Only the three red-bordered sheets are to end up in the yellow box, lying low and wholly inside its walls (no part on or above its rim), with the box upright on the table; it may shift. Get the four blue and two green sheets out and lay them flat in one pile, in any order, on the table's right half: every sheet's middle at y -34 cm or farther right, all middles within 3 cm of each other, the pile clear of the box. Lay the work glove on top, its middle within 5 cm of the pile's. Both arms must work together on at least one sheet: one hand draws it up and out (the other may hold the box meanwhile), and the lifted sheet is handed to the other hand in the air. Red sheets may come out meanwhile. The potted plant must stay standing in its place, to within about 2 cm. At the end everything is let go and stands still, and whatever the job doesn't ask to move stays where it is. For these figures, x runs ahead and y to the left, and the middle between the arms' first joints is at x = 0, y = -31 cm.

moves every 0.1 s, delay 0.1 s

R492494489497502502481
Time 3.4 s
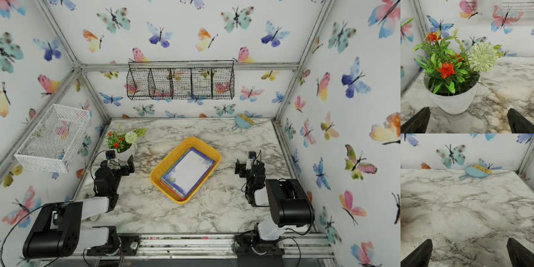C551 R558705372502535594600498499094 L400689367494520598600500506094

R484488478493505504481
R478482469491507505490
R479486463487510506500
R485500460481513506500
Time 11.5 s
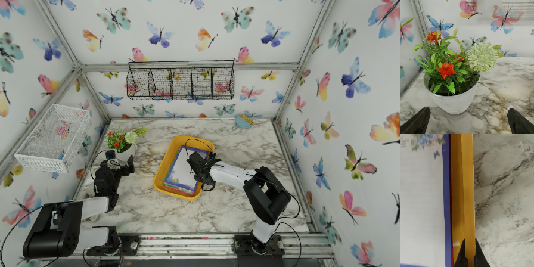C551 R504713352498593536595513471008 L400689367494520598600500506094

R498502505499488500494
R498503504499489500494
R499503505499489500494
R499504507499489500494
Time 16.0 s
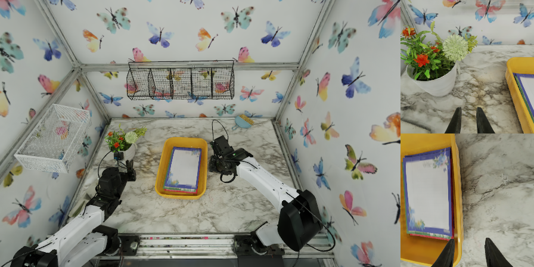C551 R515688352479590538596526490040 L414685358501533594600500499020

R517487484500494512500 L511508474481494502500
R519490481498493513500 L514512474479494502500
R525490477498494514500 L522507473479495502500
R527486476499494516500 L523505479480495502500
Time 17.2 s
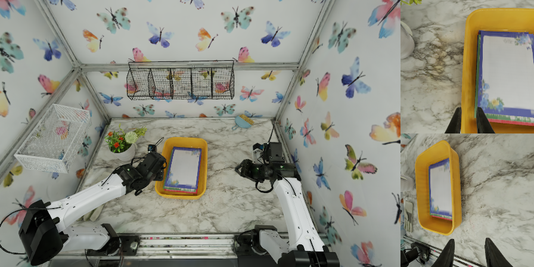C551 R539676341452577543583556492040 L448686350502578563600500496020

R495502496498497502500 L524508506485500500500
R497502498498498501500 L518508502486500501500
R498502500 L515507501487500501500
L515506502488500501500
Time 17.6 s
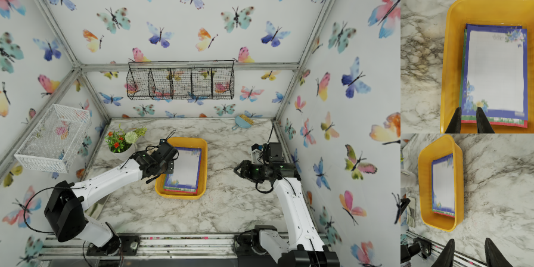C551 R537676340449576540582557494040 L457688355503586552600499495020

L512506501490500501500
L508505499491500502500
L505504498492500502500
L504504498493500502500
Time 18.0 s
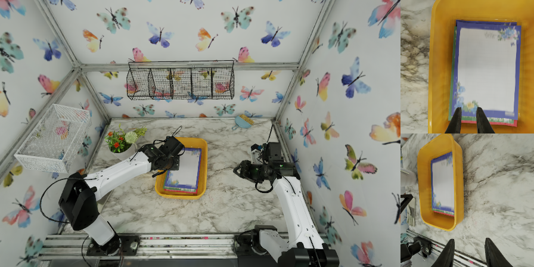C551 R537677340449577539582557493040 L463689358505589545600498494020

L504505498493500502500
L504505498493499502500
L505504499493499502500
L502504498494499502500
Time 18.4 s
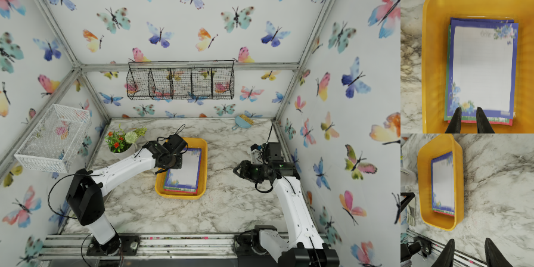C551 R537677340449577539582557494040 L466689359505591541600497494020

L499503496496499502500
L496503495496499502500
L496502495497499502500
L496502495497499502500
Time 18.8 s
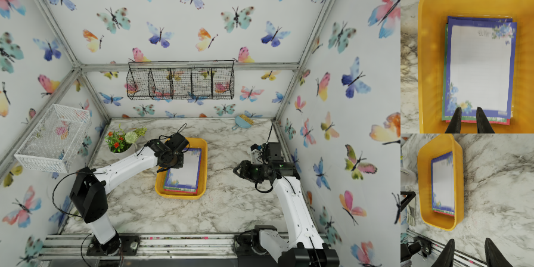C551 R537677340449577539582557494040 L467690359505592540600497494020

L496502496497499502500
L497502497
L498501499
L498501499
